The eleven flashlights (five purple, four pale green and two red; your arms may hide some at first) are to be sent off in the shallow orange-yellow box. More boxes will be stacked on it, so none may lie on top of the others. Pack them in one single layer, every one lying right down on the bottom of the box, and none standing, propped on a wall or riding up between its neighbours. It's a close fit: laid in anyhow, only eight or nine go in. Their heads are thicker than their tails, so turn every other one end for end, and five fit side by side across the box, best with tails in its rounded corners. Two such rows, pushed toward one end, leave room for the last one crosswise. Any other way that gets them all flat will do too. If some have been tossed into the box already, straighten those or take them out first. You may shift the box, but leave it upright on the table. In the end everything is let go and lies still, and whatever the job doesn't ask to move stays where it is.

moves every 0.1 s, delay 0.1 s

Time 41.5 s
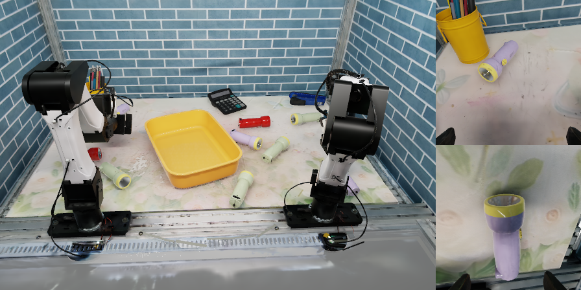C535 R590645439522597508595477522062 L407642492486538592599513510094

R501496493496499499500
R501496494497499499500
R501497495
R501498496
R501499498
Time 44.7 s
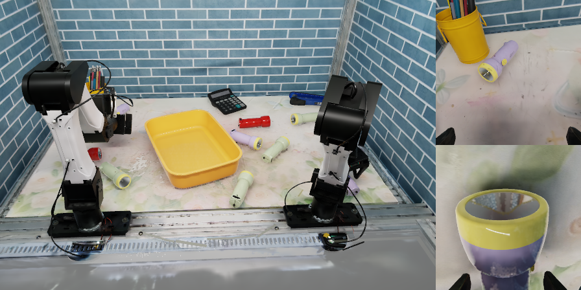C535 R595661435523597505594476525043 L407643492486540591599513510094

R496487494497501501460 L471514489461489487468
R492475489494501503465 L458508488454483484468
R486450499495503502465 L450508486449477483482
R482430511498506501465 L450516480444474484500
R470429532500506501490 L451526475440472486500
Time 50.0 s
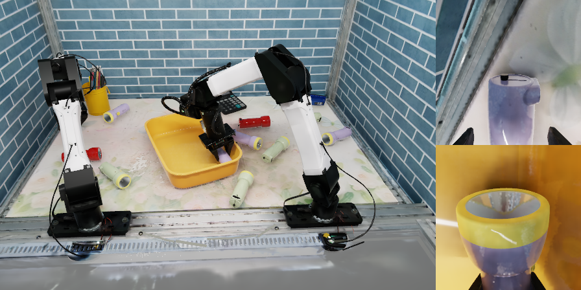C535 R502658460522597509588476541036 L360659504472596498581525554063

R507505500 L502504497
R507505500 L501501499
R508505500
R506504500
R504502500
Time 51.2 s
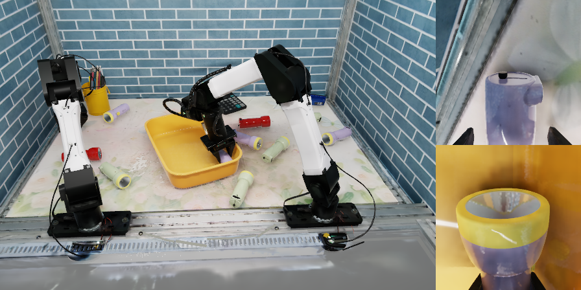C535 R504660460523597509588475541036 L360661503473596497581524553063

R500500500499500500507 L500499501501500501460
R500500500499500500506 L500499500500500500460
L500499500500500500465
L500499500500500500465
L500499500500500500465
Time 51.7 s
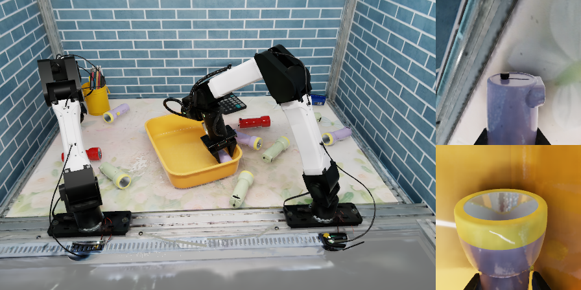C535 R504660461523597509588475540042 L360661503473596497581524553036

hold
R499491498 L503488498
R499482497 L506476496499500500490
R499468496499500500500 L510453498504501502490
R498457494499500499500 L514429501509501504490
R500443500498493503500 L529413500515501505490
R504434507497488506500 L544407497518502505490
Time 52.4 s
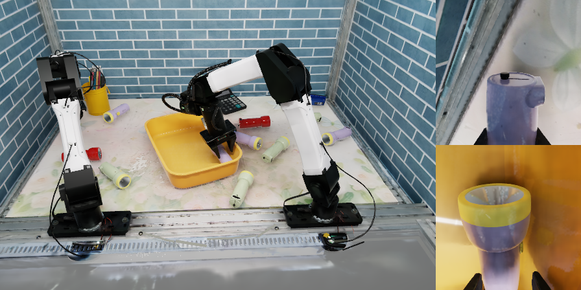C535 R503652461525597508587474541042 L362650502472596501581523554036

R518440524496476513519 L564425490517503503490
R529448539496466518519 L573446489516502501490
R541469549496464520511 L579472485513502499490
R541487553498463521500 L579484485512501498490
R533504544499468518500 L578489484512500497490
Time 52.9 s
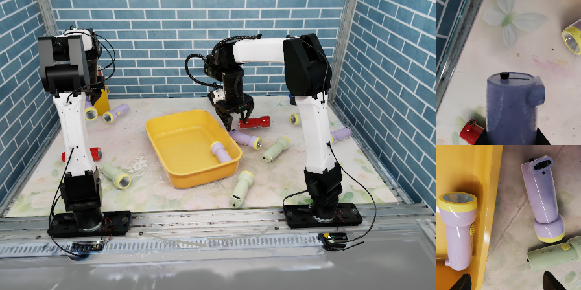C535 R516636476509599507579489561061 L388631495471595515584518551036

R524510537501473516500 L577487485513499497490
R509508523503480513500 L576486485514499498490
R497508513503485511500 L576486484514499498490
R490505505503489508500 L575488484513498499490
R489502502502493507500 L573490486513498499490
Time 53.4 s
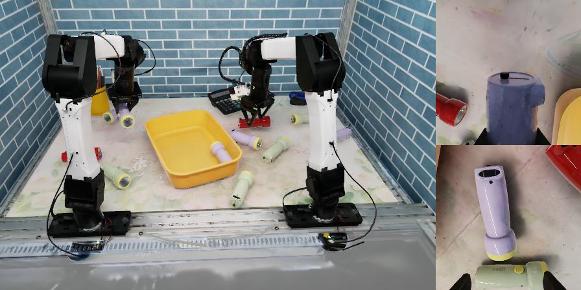C535 R529640487496600505565498576061 L422631486477594525589510545036

R489499501502495506500 L572489486513498499490
R490499500502496505500 L571488486514498499490
R491499500501497504500 L563487487513499499490
R491498499501498504500 L555488488512499499490
R493497500501499504500 L537489493509498500490
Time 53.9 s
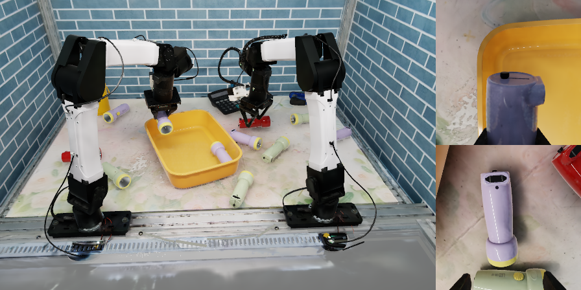C535 R528641488493600506562499578061 L454631477482592535592504538036

R495498500501499503500 L524490498508498500490
R497497500 L511491504506497501490
R499496500 L504492505505497502490
R500496500 L501493506504497502490
R500496500 L500493506504498502490
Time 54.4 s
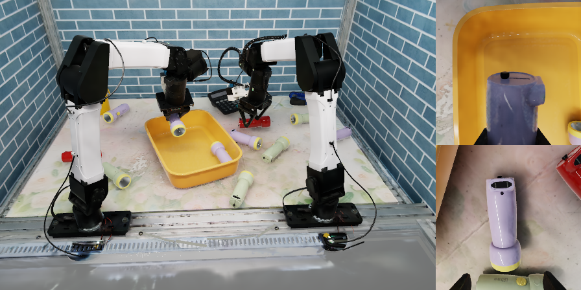C535 R527641488491599506561501579061 L462630475483590539592500539036

R500496500 L500493505504499502490
R500497500 L500493505504499502490
R500497500 L501494504503499502490
R500498500 L501496503
hold
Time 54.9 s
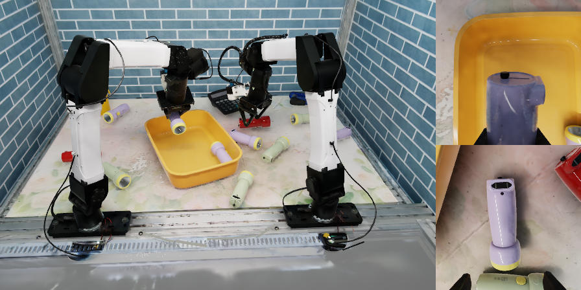C535 R527641488490599507561501579061 L463628476482589542592500540036

hold
hold
hold
hold
R492513505501498500500 L493510496490500502490
R483526510501497500500 L486520494480500503490
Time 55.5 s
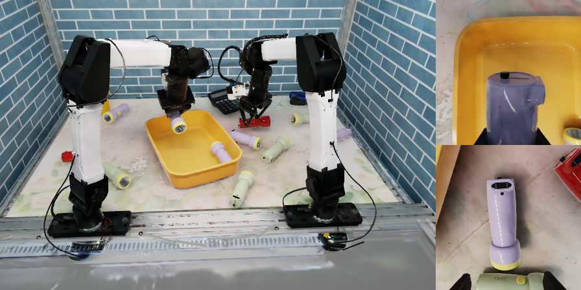C535 R526640488490599507561501579061 L463628476481589542592501540036

R480542511501496500500 L479532498472499504490
R480557511499497499500 L472539503467498503490
R488558507497498498500 L472545497469498504490
R493550505497500498500 L475548489472499503490
R496533506 L486543484481501501490
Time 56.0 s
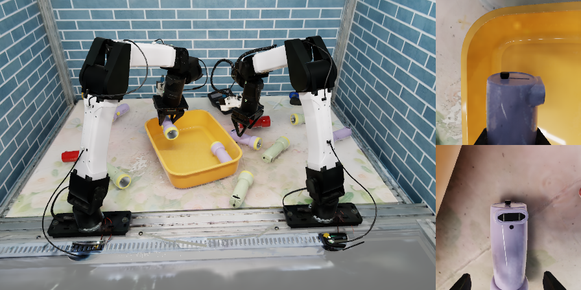C535 R521653490490599506558501581061 L453641481472595515588519543036

R497523506500501500500 L494538488489501498490
R498517504 L498532490494501497490
R499517501 L499528493496501497490
R500516499 L498527494496500497490
R501516498497500498500 L498526494496500497490
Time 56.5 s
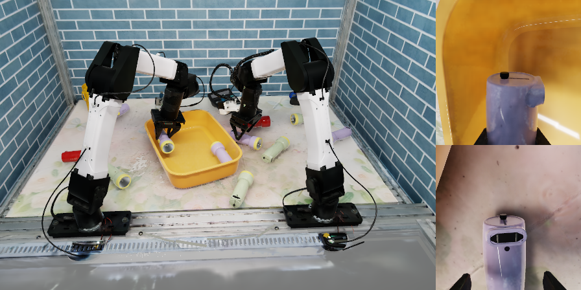C535 R520657492489599509558499581061 L451653478470595506588525540036

R501516498497500498500 L498523494496500497490
R501516497497500498500 L499520494496500497490
R501514497497500498500 L499514494497500497490
R501509498 L499511493496500497490
R500503500 L498509492496500498490
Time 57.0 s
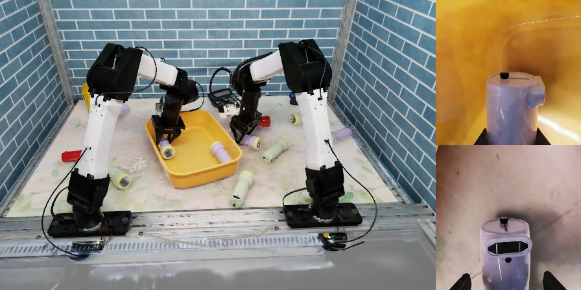C535 R520660491490599506558501581061 L451658479471595506589524540036

L498508492496500498490
R500498501 L498507492495500498490
R500498501 L498507491495500498490
R500498501 L498506492496500498490
R500498501 L498504494497500499490
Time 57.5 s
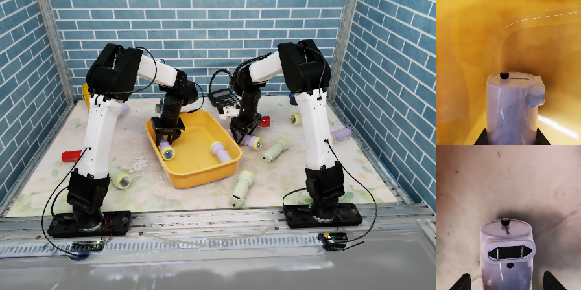C535 R520661491490599506558501582061 L451659478472596505589524539036

L500502497
hold
hold
hold
hold
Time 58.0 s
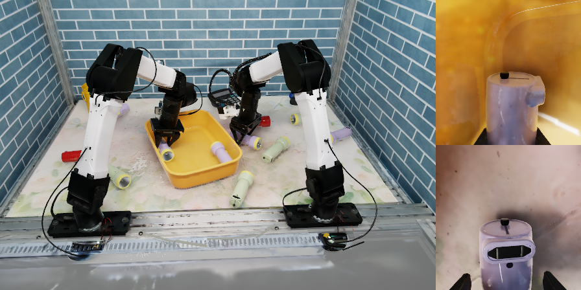C535 R520661491490599506558501582061 L450660477473596503589524539036

R500498501500501501460 L500500499500500500514
R500498501500501501460 L500500499500500500508
R500498501500500501460 L500500500500500500507
R500498501501500501464
R500498501501500501465
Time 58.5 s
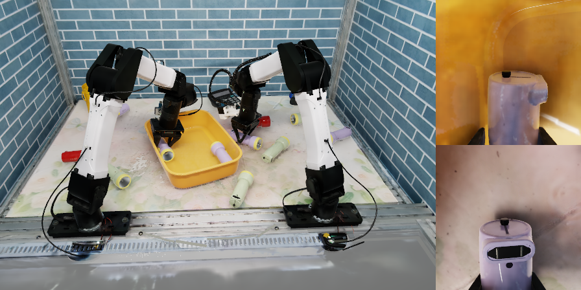C535 R520661491491599506558501581036 L450660476473596503589524539044

R500499501500500500465
hold
R501485497 L501490500
R502472495499500500490 L501481499500500501500
R500448490499503499490 L502465499
R498428485499506499490 L503451501499500501500
R487423471501515500490 L493440512501509499500
R479429455501522499490 L481435519501519498500
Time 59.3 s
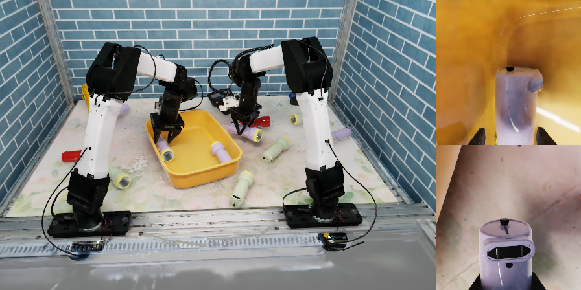C535 R518645490490599507562501578036 L451651479473596503590524537044

R470451438499528499490 L462447535505529497519
R464467433498531498490 L449457551509535495519
R460482434499532499490 L442473561512538496511
R459490437500533499490 L444483569515540496500
R465495444501529499490 L448489569517541497500
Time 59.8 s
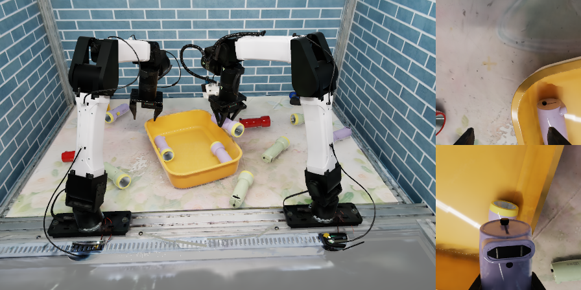C535 R499631464492599508580502560036 L430640494481597515598518508062

R472497450502525498490 L449491568518541499500
R484497466502519498490 L448494566517539500500
R492497478503514499490 L447498565517537502500
R499497492503510499490 L453501561515532502500
R502497500503507499490 L458499555515527503500
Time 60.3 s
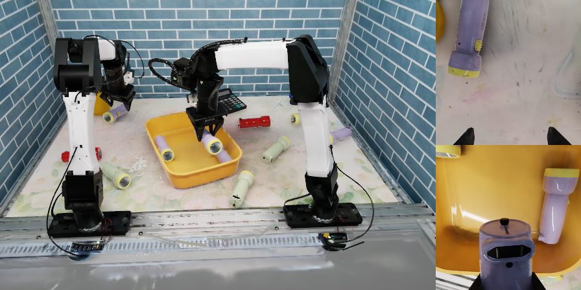C535 R489631447495600508590501544036 L404642513491594533595519474062

R505497504503504499490 L473495543513521502500
R504497504503502499490 L484491534512515501500
R504497504503501499490 L495490525510510500500
R504497504503501499490 L500490520508507500500
R504497503503501499490 L502491517507505500500
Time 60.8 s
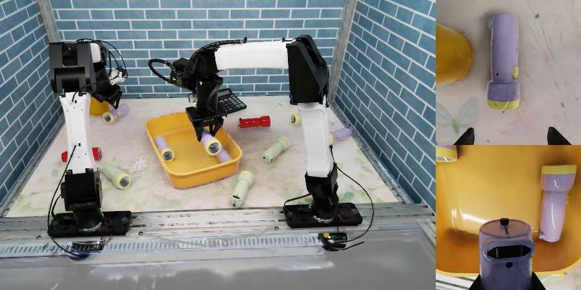C535 R489631448495599509591500541036 L395643521495591540589522461062

R503497503 L501492516506503500500
R502497501 L501492515506502499500
R501497500 L501492515506502499500
R501498500 L501493512505501499500
L500496508504501500500
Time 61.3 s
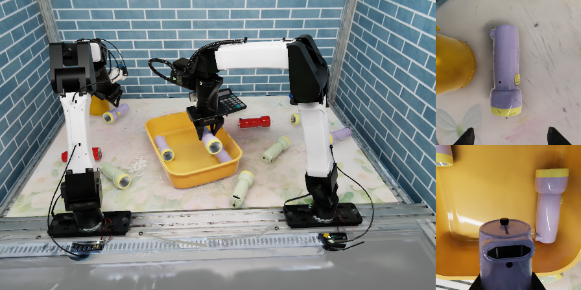C535 R490631449496599512591499541036 L396641523496590543588523460062

L500498505
hold
hold
L500502499
L500502499
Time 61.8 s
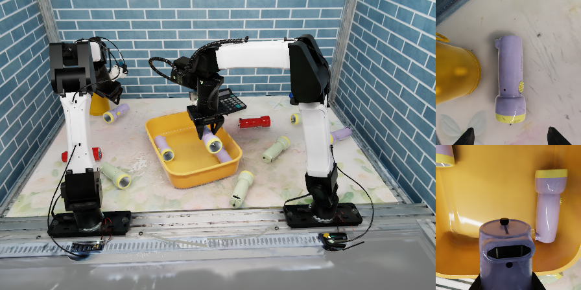C535 R490631449496599512591499541036 L396640525496589546588525460062

L500502498
L500502498
L500501498
L500502498
L500502498
L500502498
R500511508500499500490 L500510504497498504494
R499521516500498501490 L500518510494496509494
R501533526 L503531523493496513500
R500540535501499503490 L508537532493496514500
R497544530 L505536527495497511500
R494547520500498502490 L496531519497496507500
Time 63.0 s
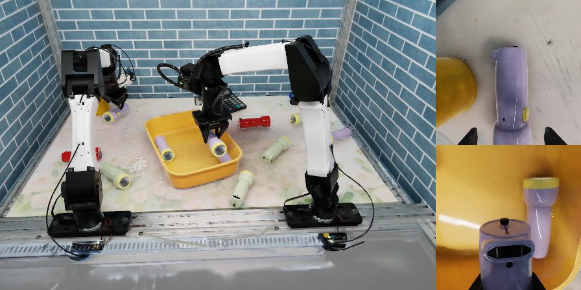C535 R494640456497599512592498539036 L399654535487590541585531458057

R491544510499497501490 L490520509498496505500
R490539505499497501490 L485511509500496504500
R491533503 L490509506500497502500
R492530502 L493508504500497502500
R493528502 L494502504501498502500
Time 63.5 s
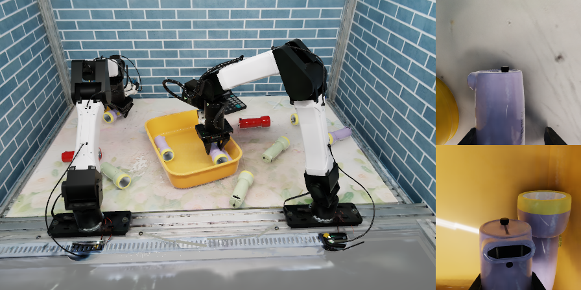C535 R495652458498599512592497540036 L397661537484591538585532458057

R493528502 L494501503501498502500
R492524501 L495501503501498502500
R492521500 L495501502
R493516500 L495501501
R495514500 L495501501
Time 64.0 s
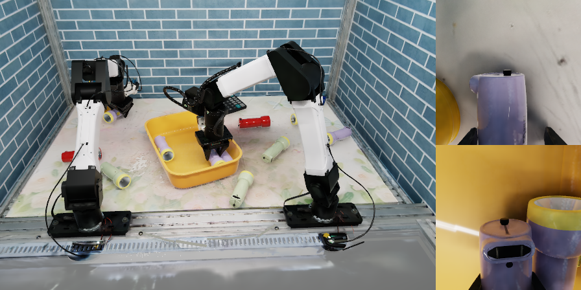C535 R494657458496599513592498540036 L397661538484591539585533458057

R496512500 L495501500
R496512499 L496501500
R497512499 L497502500
R497512499 L497501500
R497511499 L498502499
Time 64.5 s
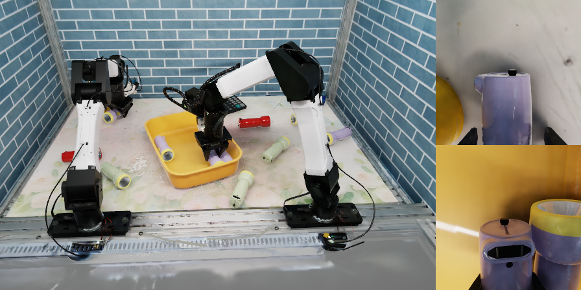C535 R493658459496599513591498540036 L396661538482590539585534459056

R498506499 L499502499
R498501499 L500502499
L500502499
L500502499
L500501499
L500502499
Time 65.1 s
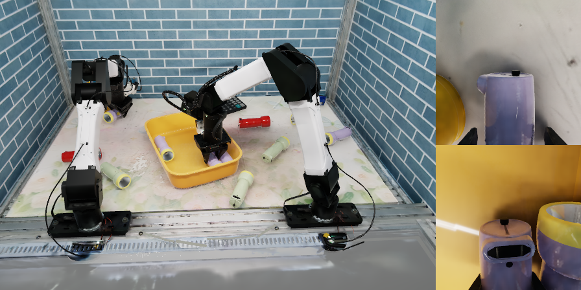C535 R493660458496599511591499541036 L396661539482590539585534460057

hold
L500502499
R500500500500500500514 L502502497499500499488
R501500500500500500507 L503502496498500499488
R501491499500500500506 L503497499500500500460
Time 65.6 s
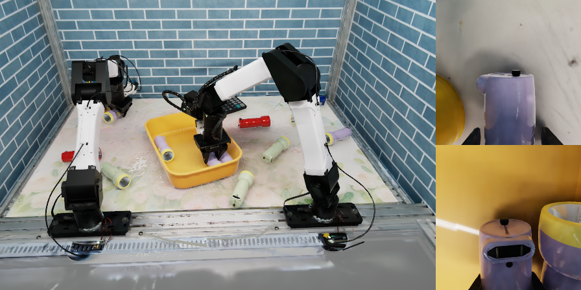C535 R493660458496599511591499541045 L396662539482590539585534460045

R503482498499500499500 L503492502501500500460
R507467495498500497500 L505480498501501500465
R509452492498500497500 L506469494500501500465
R511435483499511503500 L513445487501503499465
R515423473500523510500 L521422481502506498490
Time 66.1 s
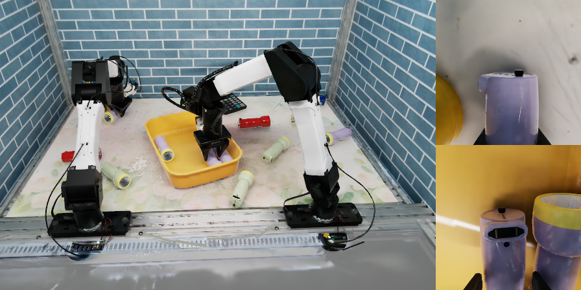C535 R494653457499600509592498540042 L396662537482592536585533460036

R528432452498536514519 L541407472501513495490
R539448438495546516519 L559398469502520492490
R550477427490550514511 L581410465502527489490
R551495426488551514500 L595429461500532486490
R541510438490542513500 L600455456497535483490
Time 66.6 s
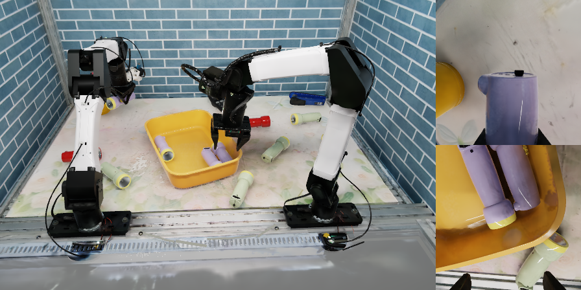C535 R506635437486599509599514501061 L409640528492594534580527447036

R532517450492533512500 L598473451494535482490
R517518472495523509500 L595482449494535481490
R507518487497515506500 L593480450496534480490
R499510498499510504500 L586474455500531480490
R496503501500506504500 L578470460503528481490
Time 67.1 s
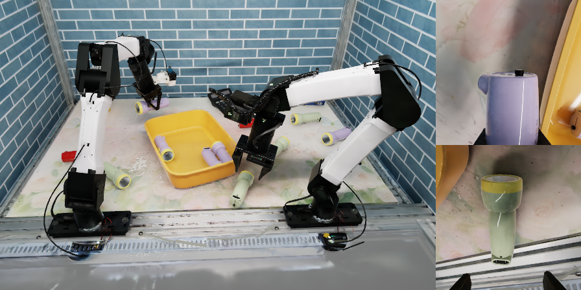C535 R519643420482598506594519470061 L443641511520596519556504417036

R495497501501504504500 L558469470505521484490
R497497501501502503500 L543469480506515487490
R498497500 L529470489507510489490
R499498500 L518470494507507491490
R500498500 L514469494507505492490
